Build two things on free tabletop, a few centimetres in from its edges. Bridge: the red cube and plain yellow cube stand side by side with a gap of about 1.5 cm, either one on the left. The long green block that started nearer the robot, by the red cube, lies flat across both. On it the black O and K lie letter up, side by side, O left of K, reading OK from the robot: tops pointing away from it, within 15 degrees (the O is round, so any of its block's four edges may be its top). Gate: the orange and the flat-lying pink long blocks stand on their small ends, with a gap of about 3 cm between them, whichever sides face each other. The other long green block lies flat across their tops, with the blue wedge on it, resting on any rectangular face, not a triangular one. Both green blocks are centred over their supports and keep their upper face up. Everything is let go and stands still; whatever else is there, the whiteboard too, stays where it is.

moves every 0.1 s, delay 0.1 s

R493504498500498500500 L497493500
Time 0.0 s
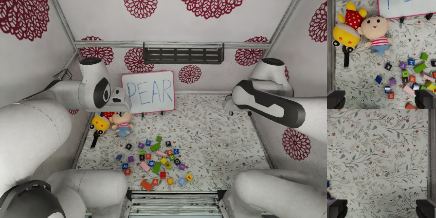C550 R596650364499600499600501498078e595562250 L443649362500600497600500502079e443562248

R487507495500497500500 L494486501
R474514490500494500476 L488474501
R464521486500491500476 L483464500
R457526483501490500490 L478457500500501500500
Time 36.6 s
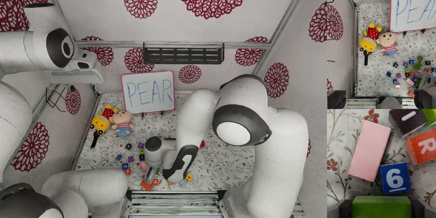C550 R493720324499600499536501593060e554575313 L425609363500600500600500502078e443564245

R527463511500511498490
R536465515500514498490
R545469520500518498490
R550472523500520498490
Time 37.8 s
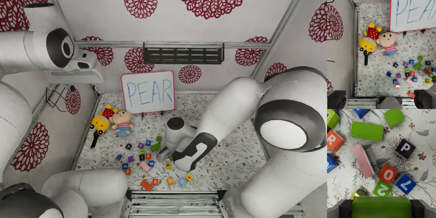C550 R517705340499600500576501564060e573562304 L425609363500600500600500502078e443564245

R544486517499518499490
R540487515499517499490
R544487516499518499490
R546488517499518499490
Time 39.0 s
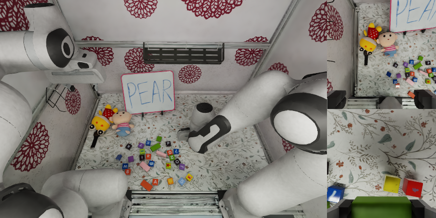C550 R549701359499600502599500516060e584559301 L425609363500600500600500502078e443564245

R527511507498516500490
R520513504499513500490
R513518501499508500490
R508519499499504500490
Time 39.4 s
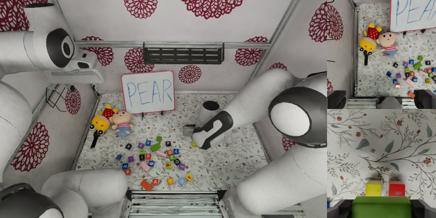C550 R556703362500600501600500501060e585560304 L425609363500600500600500502078e443564245

R504518498
R503515499
R502513500
R502511501
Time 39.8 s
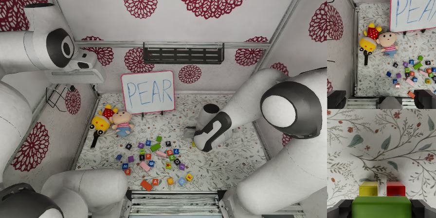C550 R557708361500600501600500498060e584562309 L425609363500600500600500502078e443564245

R501510502
R500509502
R500508502
R499507502
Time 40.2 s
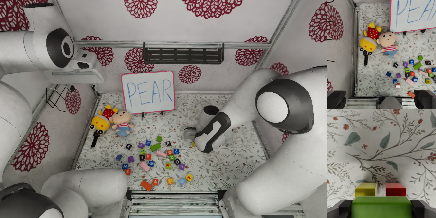C550 R558711361499600501600501498060e583563312 L425609363500600500600500502078e443564245

R499506501
R499504501
R499502501
hold
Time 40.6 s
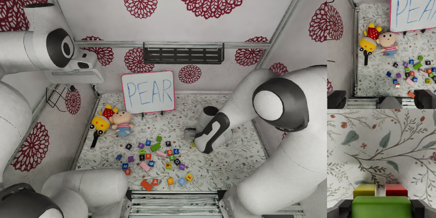C550 R558712361499600500600501498060e582564314 L425609363500600500600500502078e443564245

hold
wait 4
R500503501
R500505501
R500504501
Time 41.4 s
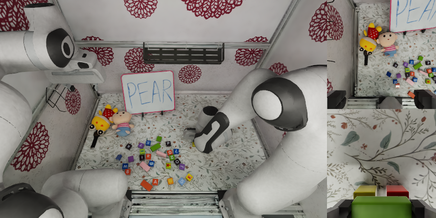C550 R557713362500600500600500498060e582564315 L425609363500600500600500502078e443564245

R500503501
R499502501
hold
hold
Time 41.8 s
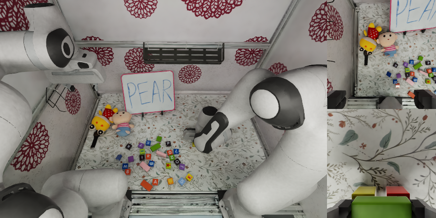C550 R558714362500600500600500498060e582565316 L425609363500600500600500502078e443564245

hold
hold
hold
R500500500500500500519
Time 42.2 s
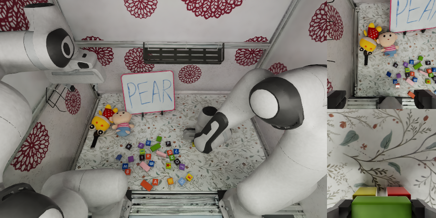C550 R557714362500600500600500498060e582565316 L425609363500600500600500502078e443564245

R500500500500500500519
R500500500500500500515
hold
hold
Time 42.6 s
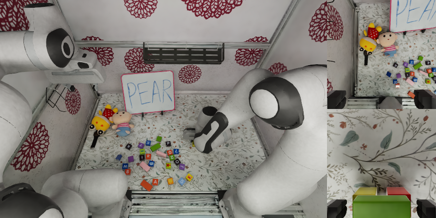C550 R557714362500600500600500498078e582565316 L425609363500600500600500502078e443564245

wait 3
R502497497
R504494494499500499500
R504487494
R504480494
R500471491499497499500
R497464488499495500500
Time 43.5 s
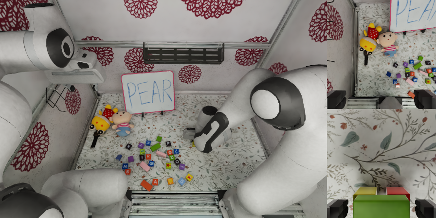C550 R557712362500600500600500498076e582564314 L425609363500600500600500502078e443564245

R488466477499490500500
R482470468499486500500
R488478471499488500500
R484485468499486500466
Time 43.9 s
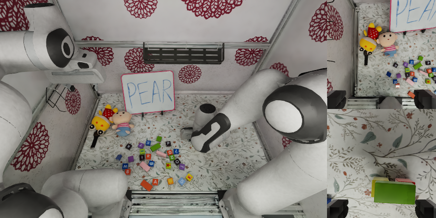C550 R551705358500600500600500506076e583561305 L425609363500600500600500502078e443564245

R480490467499484500466
R479493467499484499480
R475496465499484499500
R473498465499483499507
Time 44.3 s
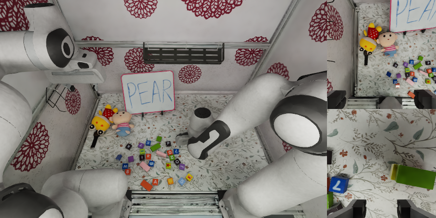C550 R544704351500600500598500520039e582559300 L425609363500600500600500502078e443564245

R475499467499483500500
R474503467500483500500
R473507467500482500500
R475510470500483500500
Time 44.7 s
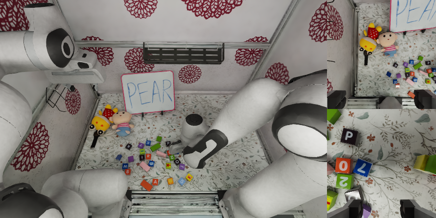C550 R534704341500600500593500536042e579559298 L425609363500600500600500502078e443564245

R477516473500485500500
R480519477499487500500
R483520482499489500500
R489515490499493500500
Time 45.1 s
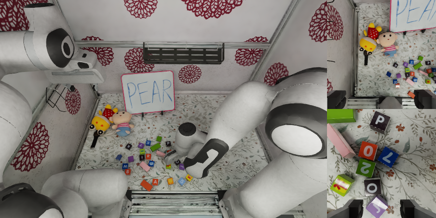C550 R527707333499600501586500551042e576561301 L425609363500600500600500502078e443564245

R494516496499496500500
R497515500
R499515501
R499512501
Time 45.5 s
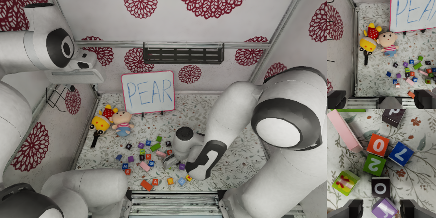C550 R525712331499600501584500555042e572563306 L425609363500600500600500502078e443564245

R499511501
R498510501
R498509501
R498508501
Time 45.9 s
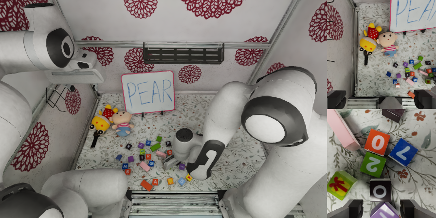C550 R525715331499600500584500555042e569565309 L425609363500600500600500502078e443564245

R499508501
R499506502
R499505502
R499503502
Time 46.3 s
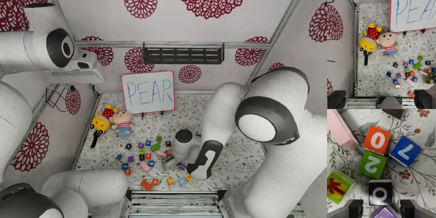C550 R525717331499600500584500555042e566567310 L425609363500600500600500502078e443564246

R498502501
hold
hold
hold
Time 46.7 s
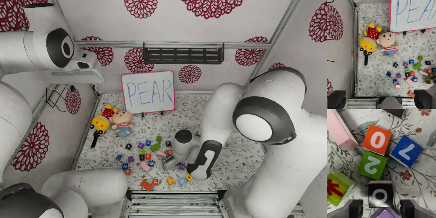C550 R525718331500600500584500555042e566567311 L425609363500600500600500502078e443564246

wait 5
R500501500
R500502500500499500500
R500504500
R500506501500498500500
R500507501
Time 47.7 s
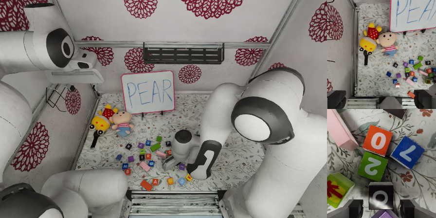C550 R525718331499600500583500555042e565568311 L425609363500600500600500502078e443564246

R499508500
R499507500
R499506500
R499504500
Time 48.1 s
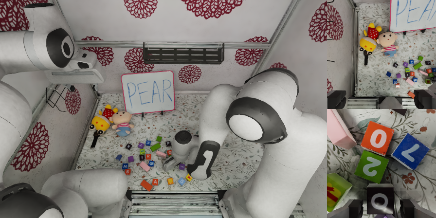C550 R525720331500600500583500556042e563569312 L425609363500600500600500502078e443564246

hold
hold
hold
hold
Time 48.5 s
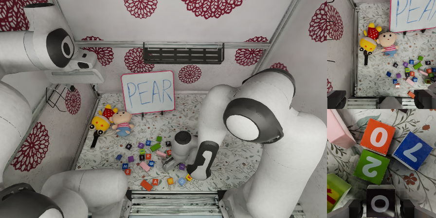C550 R525721331500600500583500556042e562570312 L425609363500600500600500502078e443564246

hold
R500499500500500500479
R500499500500500500479
R500499500500500500492
R500499500500500500492
R500499500500500500492
R502496498500500499490
R504493496
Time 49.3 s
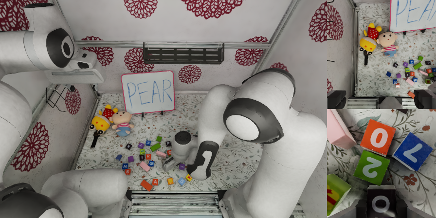C550 R525721331499600500583500556029e562570312 L425609363500600500600500502078e443564246

R504486496
R504479496
R508470499499503498490
R512463503500506498490
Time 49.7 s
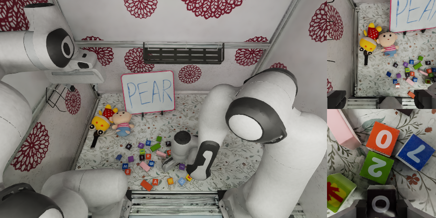C550 R523719331499600500583501556029e564569311 L425609363500600500600500502078e443564246

R522460511500510498490
R532460518501513498490
R540464523501515498490
R544468526501516498490
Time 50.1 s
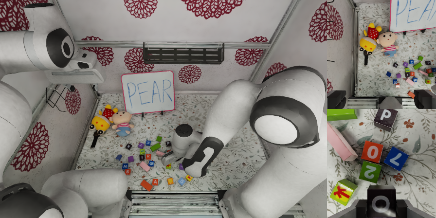C550 R526710335499600499589501545029e573563306 L425609363500600500600500502078e443564246

R539475522500513498490
R538478522500513498490
R538481523500514499490
R536483521499513499490
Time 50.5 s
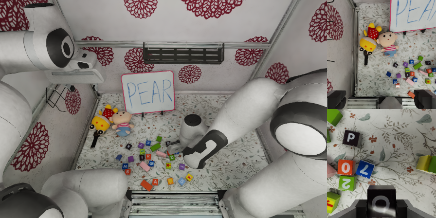C550 R534704344499600501595500530029e580559299 L425609363500600500600500502078e443564246

R539486524499514499490
R540488526499515500490
R536490523499514500490
R533496521498514500490
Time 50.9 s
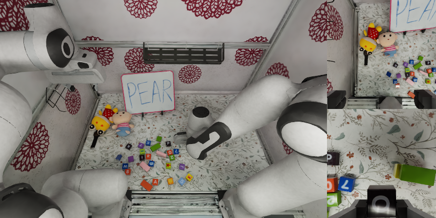C550 R544700352499600502599500514029e583558297 L425609363500600500600500502078e443564246

R528501517498512500490
R523504514498511500490
R515510508498508500490
R508515504498505499490
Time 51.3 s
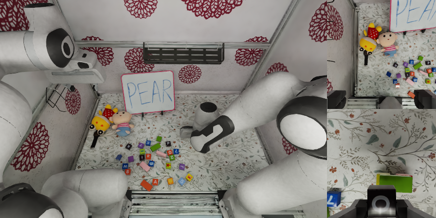C550 R552700358499600502600501502029e585558298 L425609363500600500600500502078e443564246

R504517501498503500490
R502515500
R502513501
R503512502
